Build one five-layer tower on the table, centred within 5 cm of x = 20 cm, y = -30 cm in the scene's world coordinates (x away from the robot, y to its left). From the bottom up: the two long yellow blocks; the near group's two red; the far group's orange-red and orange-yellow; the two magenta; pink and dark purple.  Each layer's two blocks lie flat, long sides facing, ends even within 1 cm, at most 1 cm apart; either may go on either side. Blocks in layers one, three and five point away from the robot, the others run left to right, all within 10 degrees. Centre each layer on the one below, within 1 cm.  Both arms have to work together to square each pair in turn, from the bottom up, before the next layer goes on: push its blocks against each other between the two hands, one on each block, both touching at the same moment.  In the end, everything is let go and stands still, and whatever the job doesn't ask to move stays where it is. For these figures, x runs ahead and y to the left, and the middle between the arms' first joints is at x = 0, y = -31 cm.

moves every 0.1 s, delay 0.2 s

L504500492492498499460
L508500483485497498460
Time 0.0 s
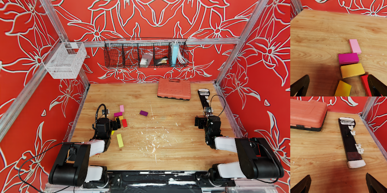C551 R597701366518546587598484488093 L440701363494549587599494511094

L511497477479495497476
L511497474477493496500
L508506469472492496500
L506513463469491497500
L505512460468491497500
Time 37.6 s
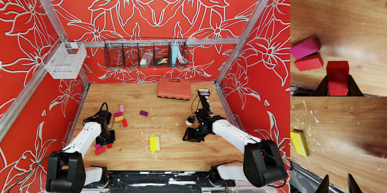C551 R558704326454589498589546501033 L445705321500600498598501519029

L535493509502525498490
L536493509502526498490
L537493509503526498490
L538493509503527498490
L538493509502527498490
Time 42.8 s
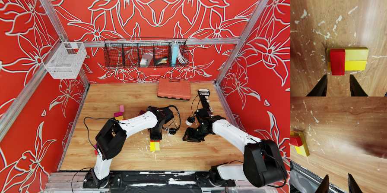C551 R558704326454589498589546501033 L512703330500600500502500400035

L459489494500472499540
L463489495502470498529
L464489496502470498508
L465489497503469497500
L466490499504469497500
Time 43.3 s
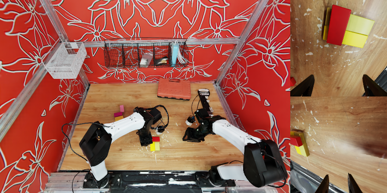C551 R558704326454589498589546501033 L495701326497600497529498404080

L465491498503469497500
L465492498503470498500
L465492498503470498500
L465493497503470498500
L465493497504470498500
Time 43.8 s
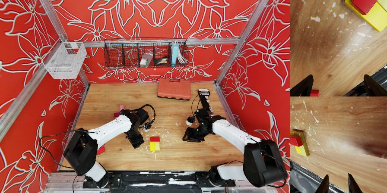C551 R558704326454589498589546501033 L480701323497600496561499421082

L464493496503470498500
L464494496503470499500
L464494496503471499500
L463495495502471499500
L462495494502471500500
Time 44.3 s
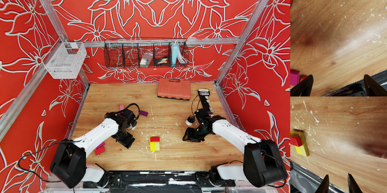C551 R558704326454589498589546501033 L466701321499600497585500447082

L462495493502471500500
L463496491501472500500
L462496491501472500500
L462496491501473500500
L463497490501473500500
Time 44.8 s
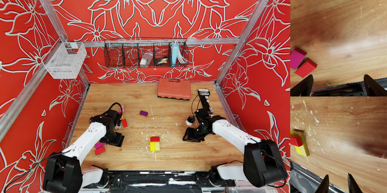C551 R558704326454589498589546501033 L451701319500600499598500481082

L463497490501474500500
L465498490500474501500
L468498491500477501500
L476498493501482501500
L481501494501484501500
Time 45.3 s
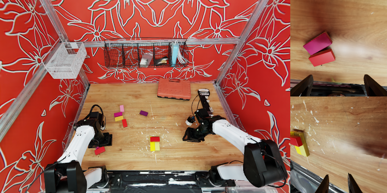C551 R558704326454589498589546501033 L435701317501600499599500516082

L484503495501486501500
L485504496501486501500
L487503498502487501500
L490503500502489501500
L493504501502492501500
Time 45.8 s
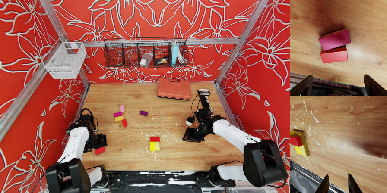C551 R558704326454589498589546501033 L429703314502600497594500533082

L495505501502495501500
L497507501502496501500
L497506502502496501500
L497503503502496501500
L497500503502497501500
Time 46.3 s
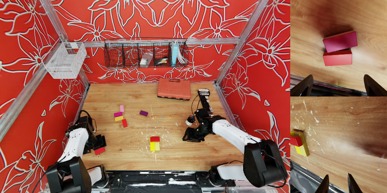C551 R558704326454589498589546501033 L427706313502600497592500538082

L497498502502497501500
L498498501501497501500
L498498500501497501500
L498498501501497501500
L498498501501497501500
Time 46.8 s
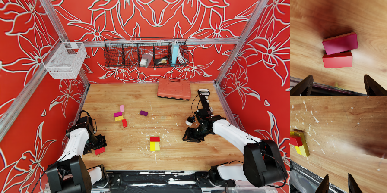C551 R558704326454589498589546501033 L427707314501600498592500539082

L498498501
L498498501
L498498501
L499498501
hold
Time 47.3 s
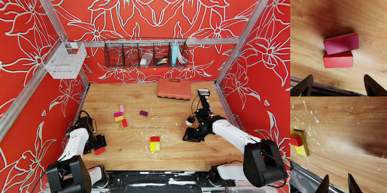C551 R558704326454589498589546501033 L427707314501600498591500541082

hold
hold
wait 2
L499508503501498500500
L499515504502495500500
L499517504502495500500
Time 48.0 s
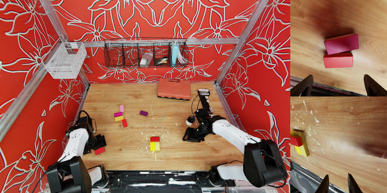C551 R558704326454589498589546501033 L427706314501600499591500541082

L500519501500496500500
L499518501
L500517500
L500516499
L500512499
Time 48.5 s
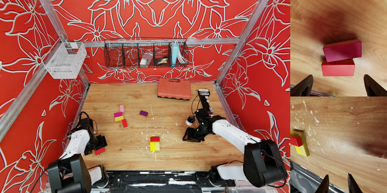C551 R558704326454589498589546501033 L426711315500600501589499545082

L501512498
L501512497498500499500
L502514496497500499500
L502512496497500499500
L501509496
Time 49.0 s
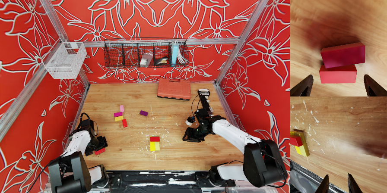C551 R558704326454589498589546501033 L426714315500600501589499545082

L501507497
L501506497
L502506496
L502506495
L502505496
